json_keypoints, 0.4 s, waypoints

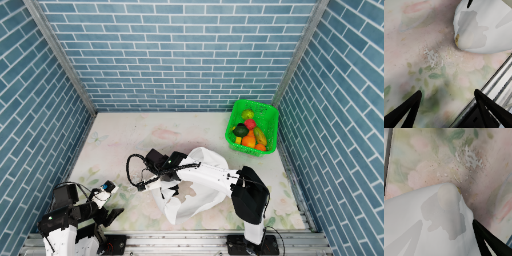R 209 56 115, 14 25 -96, 92 33 22, 88. L 134 251 112, 50 -44 -74, -66 -75 0, 94. Camera -115 -55 880, 64 -1 -77, 0 -100 1
{"right": {"points": [192.1, 26.3, 230.2, 160.0, 38.0, 103.2, 258.8, 74.2, 127.4]}, "left": {"points": [73.5, 304.6, 201.0, 96.4, 208.9, 111.9, 171.5, 294.1, 112.1]}}

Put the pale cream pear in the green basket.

{"right": {"points": [194.6, 31.3, 220.5, 161.7, 44.9, 93.7, 261.3, 80.1, 118.0]}, "left": {"points": [73.9, 304.9, 200.7, 97.2, 209.1, 111.6, 172.2, 295.2, 111.7]}}
